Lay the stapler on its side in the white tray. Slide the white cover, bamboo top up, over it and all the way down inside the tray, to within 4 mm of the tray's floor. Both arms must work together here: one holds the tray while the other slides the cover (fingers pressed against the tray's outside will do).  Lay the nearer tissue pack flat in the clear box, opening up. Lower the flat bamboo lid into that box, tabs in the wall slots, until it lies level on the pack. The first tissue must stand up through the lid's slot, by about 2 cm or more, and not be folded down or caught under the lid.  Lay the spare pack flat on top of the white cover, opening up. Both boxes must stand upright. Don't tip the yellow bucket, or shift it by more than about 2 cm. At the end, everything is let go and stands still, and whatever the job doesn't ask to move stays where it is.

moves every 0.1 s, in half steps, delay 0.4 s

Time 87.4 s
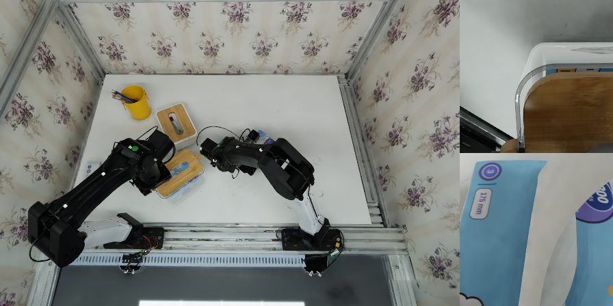C563 R516735372554572544568493427088 L441718330490599508578503562049

hold
L502500500
L502500498
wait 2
L500506498
L500510498
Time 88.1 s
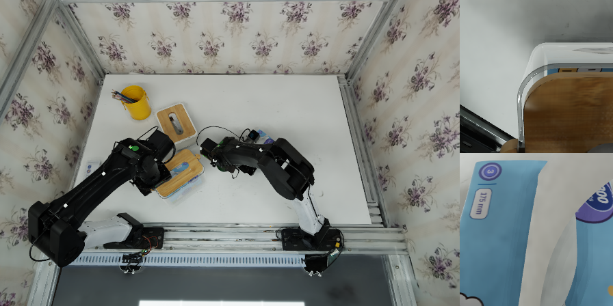C563 R516735372554572544568493427088 L441717330489599508578503562049

L500518500
L500524498
L500530498
L500530498
L500524500
L500518500
L500514500
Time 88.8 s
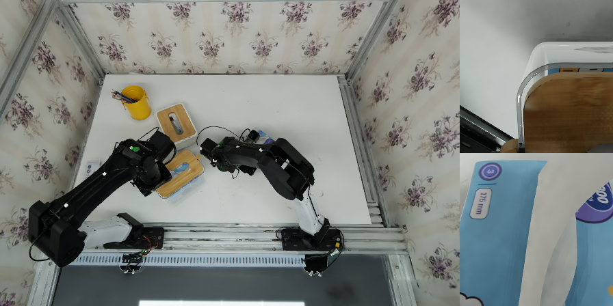C563 R516735372554572544568493427088 L440719329489599507578504563049

L500512498
L497512496
L499510496
L500506498
